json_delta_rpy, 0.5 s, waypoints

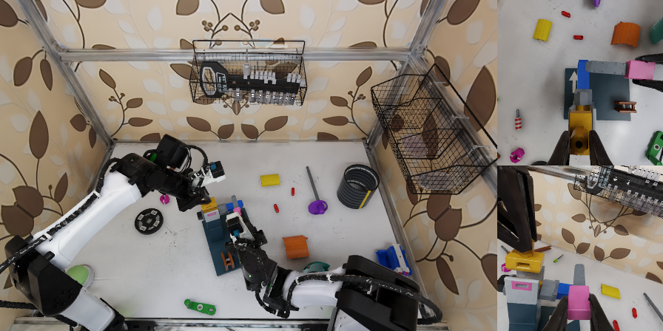R 262 -32 212, 96 28 0, 27 -93 23, 19. L 307 61 238, 23 -48 -85, -93 -36 -5, 16. Camera -112 -78 901, 63 3 -78, 2 -100 -2

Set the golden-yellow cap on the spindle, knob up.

{"right": {"position": {"x": 0.3, "y": -0.6, "z": 0.0}, "rotation": {"roll": 0.0, "pitch": 0.1, "yaw": -0.1}, "grip": 0.00}, "left": {"position": {"x": -0.9, "y": 0.0, "z": -4.4}, "rotation": {"roll": 0.5, "pitch": 0.4, "yaw": -0.2}, "grip": 0.00}}
